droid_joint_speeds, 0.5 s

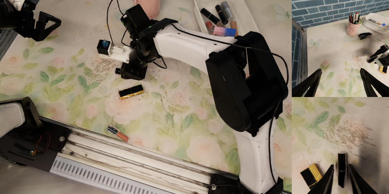R joints 54 124 90 -35 -17 -40, 256 111 27, -3 45 -89, 100 9 2, 37. L joints 28 55 45 -41 36 35, 268 336 187, 73 -27 -63, -34 -94 1, 92. Camera -94 -62 694, 39 12 -91, 30 -96 0

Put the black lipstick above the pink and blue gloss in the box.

[0.00, -0.01, -0.01, 0.02, -0.01, 0.00, 0.61, 0.00, 0.00, 0.00, 0.00, 0.00, 0.00, 0.01]
